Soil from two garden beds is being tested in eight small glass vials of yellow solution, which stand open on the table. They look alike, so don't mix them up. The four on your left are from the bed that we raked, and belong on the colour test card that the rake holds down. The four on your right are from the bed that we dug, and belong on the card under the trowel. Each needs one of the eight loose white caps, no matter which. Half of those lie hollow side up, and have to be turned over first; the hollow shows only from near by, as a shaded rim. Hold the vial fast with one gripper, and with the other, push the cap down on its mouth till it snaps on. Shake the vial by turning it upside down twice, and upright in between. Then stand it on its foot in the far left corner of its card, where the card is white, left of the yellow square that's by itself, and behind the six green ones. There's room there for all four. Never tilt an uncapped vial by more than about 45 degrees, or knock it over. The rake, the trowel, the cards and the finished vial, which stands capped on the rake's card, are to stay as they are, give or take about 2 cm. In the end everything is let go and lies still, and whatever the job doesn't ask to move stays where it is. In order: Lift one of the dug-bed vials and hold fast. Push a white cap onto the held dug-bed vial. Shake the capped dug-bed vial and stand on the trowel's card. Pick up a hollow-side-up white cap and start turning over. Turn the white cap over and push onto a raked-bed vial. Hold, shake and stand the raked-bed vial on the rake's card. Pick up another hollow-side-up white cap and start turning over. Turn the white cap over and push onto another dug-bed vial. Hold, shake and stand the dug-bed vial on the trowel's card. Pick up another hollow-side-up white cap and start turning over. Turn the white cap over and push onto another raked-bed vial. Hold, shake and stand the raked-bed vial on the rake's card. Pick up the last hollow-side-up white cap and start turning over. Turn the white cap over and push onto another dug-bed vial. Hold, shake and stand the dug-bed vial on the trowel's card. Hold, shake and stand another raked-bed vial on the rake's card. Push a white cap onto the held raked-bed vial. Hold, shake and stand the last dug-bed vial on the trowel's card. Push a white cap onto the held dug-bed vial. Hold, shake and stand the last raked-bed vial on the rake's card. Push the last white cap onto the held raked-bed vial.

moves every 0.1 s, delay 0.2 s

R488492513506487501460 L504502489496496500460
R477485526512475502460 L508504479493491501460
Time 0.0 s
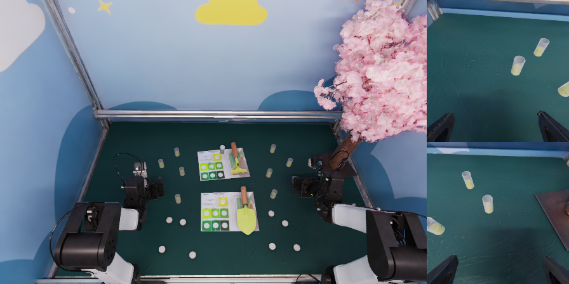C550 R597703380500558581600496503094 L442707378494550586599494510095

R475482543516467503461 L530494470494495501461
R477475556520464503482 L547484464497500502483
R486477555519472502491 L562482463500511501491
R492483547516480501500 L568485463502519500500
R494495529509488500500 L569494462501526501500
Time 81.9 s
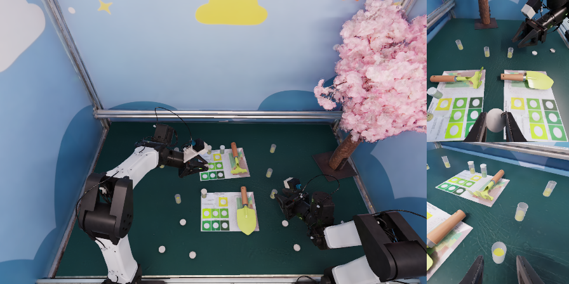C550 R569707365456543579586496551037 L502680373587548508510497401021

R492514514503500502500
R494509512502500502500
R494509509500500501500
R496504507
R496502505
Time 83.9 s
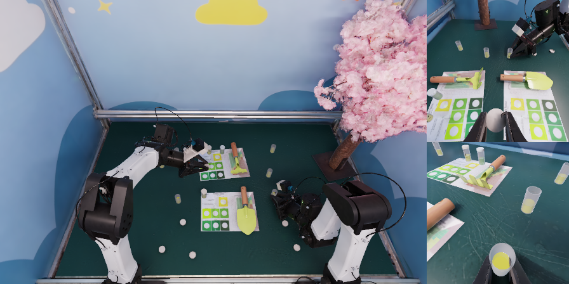C550 R566718368455545578586497551019 L502680373587548507510497401021

R500500500500500500491
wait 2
R493502487492493499490 L505501504501499500490
R486504475485486498490 L510501507502498500490
R460491473486465500490 L517504509502497500490
R437481476490446502490 L523507508501497500490
R425480486493437504490 L528512507500497501490
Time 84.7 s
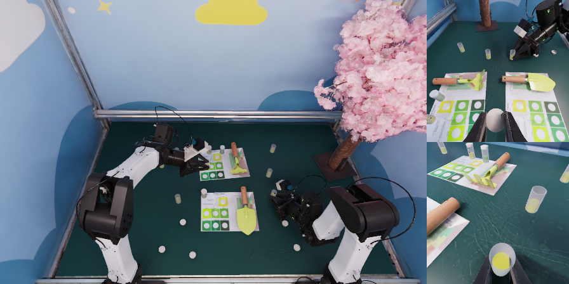C550 R564716367451548573583499556019 L503679374588547508511498401021

R423483486493435505490 L529517506499497502490
R427489492494443503490 L527520504498497503490
R431491497494451502490 L523521503498497503490
R442491501496468501490 L517520503499497503490
R453490504498482501490 L512520503500497503490
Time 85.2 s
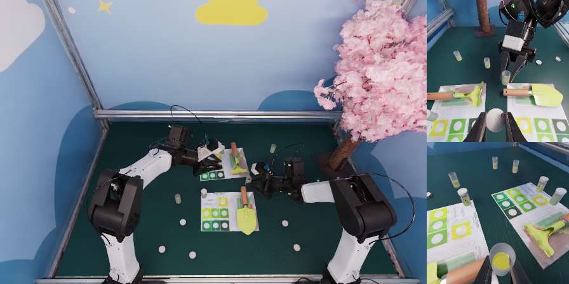C550 R536704375416546528530497595019 L515681375589545507509499400021

R469495495497491501490 L508520502500497503490
R478499493497494501490 L505521500499498503490
R489501493496497501490 L503522499498498503490
R496501496496498501490 L501522498498498504490
R500500498496499500490 L500519497498498504490
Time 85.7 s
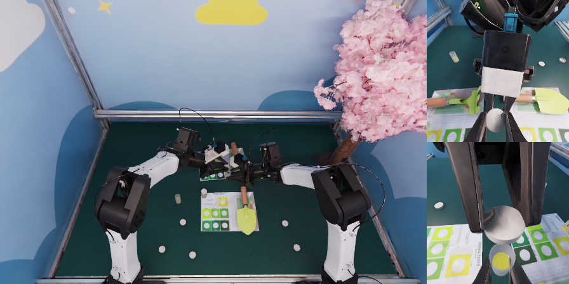C550 R518701378411545511509494599019 L520685376589545507509499400021

R500500498497499500490 L499515498498498503490
R501500498497499500490 L499512498499498503490
R501501497497499500490 L498512499499498503490
R501501497497499500490 L498513498499498503490
R501500497 L498513498499498503490
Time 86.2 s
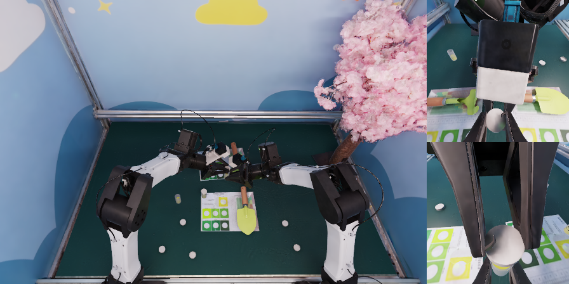C550 R517701378411545510509495599019 L521687375589546507508498400021

R501500497 L499511498499498503490
R500500498 L500506500
L500502501
hold
hold
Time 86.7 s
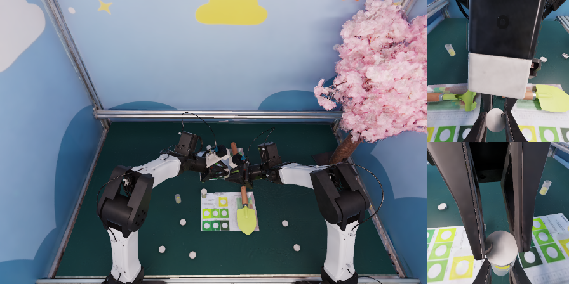C550 R517701377411545509508497600019 L521690375587548507510497401021

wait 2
L501502499
L502505499
R500499501 L503508498
R499498501501500501490 L504511497499501499490
R499496502502500501490 L503510497499501500490
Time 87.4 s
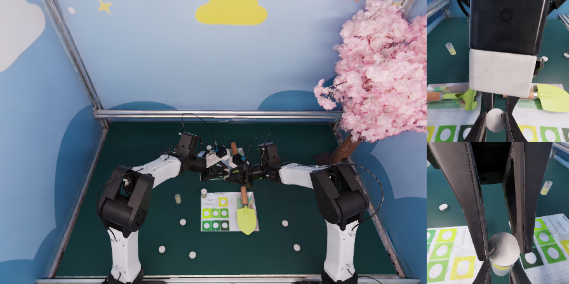C550 R517701377411545508508497600019 L521691375587548508511497401021

R498493502503499502490 L501509497498501501490
R499492503503500502490 L499509497497500502490
R500491504503500502490 L496510498496499503490
R501491506504501502490 L494513498495498504490
R502491506503501502490 L491516499495497505490
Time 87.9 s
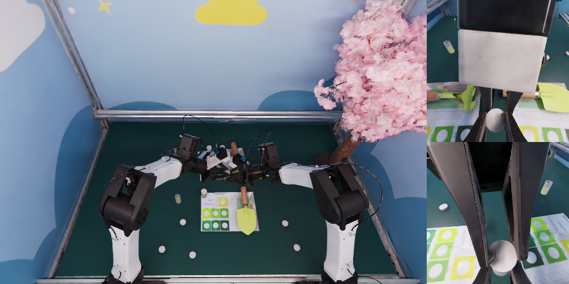C550 R517701377411545508508498600019 L521693375587548508511497401021

R500485506505500503490 L490521498493497506490
R499480507507499505490 L489527495491496508490
R497473508509498506490 L488533493489496509490
R496467509511498508490 L486538491488495511490
R496467509511498508490 L486537490488496511490
R496468509511498507490 L487535490488496510490
R499480507507499504490 L490523494492497507490
R501492505503501501490 L494511497495498504490
R500492503503500501490 L496509497496499503490
R498492502503500502490 L499506497497500502490
R498492502503499502490 L498507497497499502490
R498492502503499502490 L497507498497499502490
R498492502503500502490 L496507499497499502490
R498492502503500502490 L496507499497499502490
R499492502503500502490 L497507498497499502490
R499492502503500502490 L497507498497499502490
R499493502503500502490 L497507498497499502490
R498493502503499502490 L497507498497499502490
R499493502503499502490 L498507498498499502490
R499493502503499502490 L498507498498499502490
R498493502503499501490 L498506498498499502490
R502506498500500498490 L500495498500502499518
R505518494496501495490 L503484497503504496518
R526511494502500496490 L493477493503506496514
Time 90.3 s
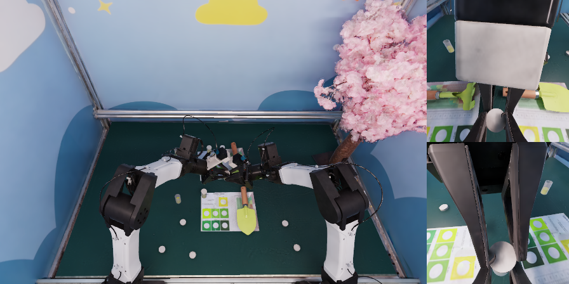C550 R517701377411545508508498600019 L521694375587548508511497401023

R547506491506499496490 L484465491506507495500
R554473497528499499490 L469460491506507494500
R548439502548499502490 L460453492508506493500
R534413497564497502490 L464453494507504494500
R525404494572497501490 L471458494505502496500
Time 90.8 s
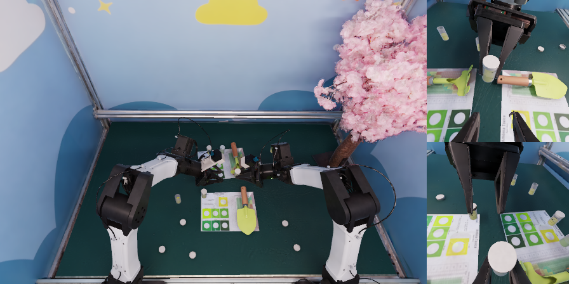C550 R530696379410540517510480597019 L513696373585552504511491401038

R526411485573499499490 L488463498506502495500
R529418480571502497490 L499463503509503494500
R532425472571506495490 L506462506512503493500
R531426465571509494490 L507461507513503493500
R528432455571511493490 L507461507513504493500
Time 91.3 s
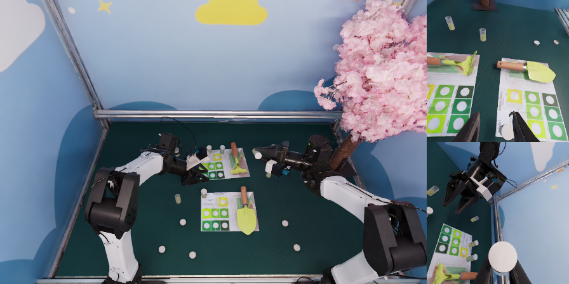C550 R541655372408506538510408539019 L502693371584554504514487402038

R527437449571513493490 L506461507513503493500
R525447443570515493490 L506461507513503493500
R524453438570517493490 L506462507512503493500
R520464434568519494490 L506465507511503493500
R517471432567520494490 L505475506509503494500
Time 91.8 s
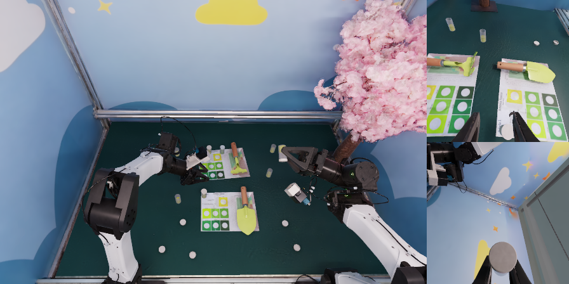C550 R551627348410474534502418443019 L502691372584554505514489402038

R515481434563520495490 L503490502504502496500
R514487438560520496490
R511495470534515501490 L501502503500499500500
R508500499509509505490 L500502506500498500500
R508508536470501511490 L488502507501490500500
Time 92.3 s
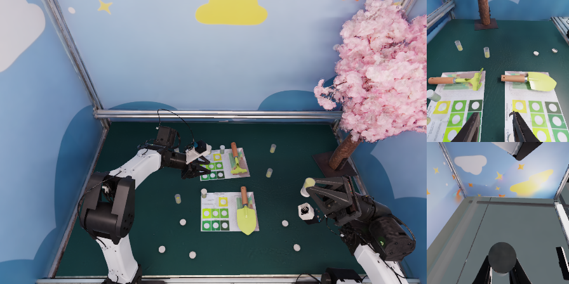C550 R556617316410460517482497402019 L504682373588547508510498401038

R510517563441497516490 L477502507501482500500
R510528576421495520490 L454505496499471500500
R511536583411495523490 L434505491499461501500
R510544579408497524490 L423508485498456501500
R510550575408499525490 L421511483497455501500
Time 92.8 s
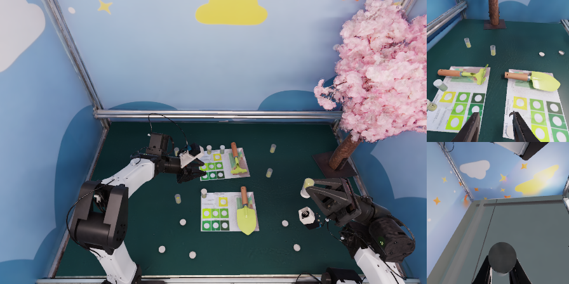C550 R556620321411463525486470406019 L497683371586546521525498403038

R509559567407502525490 L426513483496458501500
R509567560407504524490 L429516482495461501500
R507575549406507523490 L442515485496468502500
R506580539406508522490 L453515487496474502500
R506585527406510520490 L467514492496481501500
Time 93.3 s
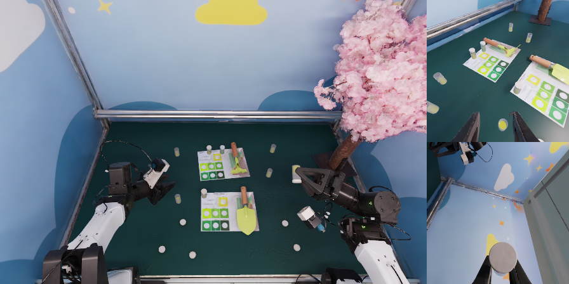C550 R557633337413481546506404471019 L469684361566545560568497427038

R506588517406512518490 L474514494496485501500
R505589503406514516490 L482514496496489501500
R504589491406515515490 L488513498496492501500
R504585478408516512490 L492513499495494501500
R504580469411516510490 L493513500495495501500
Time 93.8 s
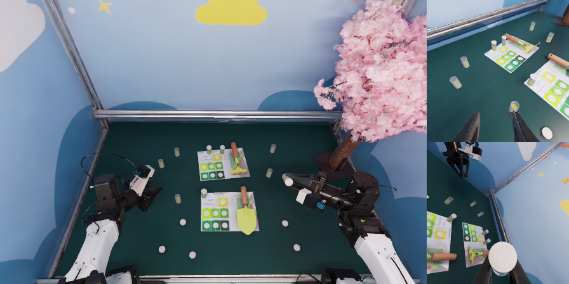C550 R558654345416513552527426562019 L459684358555544571580499439038

R504556477439512504490 L493513500495495501500
R504535487465508500490 L493513500495495501500
R504503506506502493490 L494513500495495500500
R504478521537498489490 L495511499496496500500
R504460525558496485490 L497507500498498500500
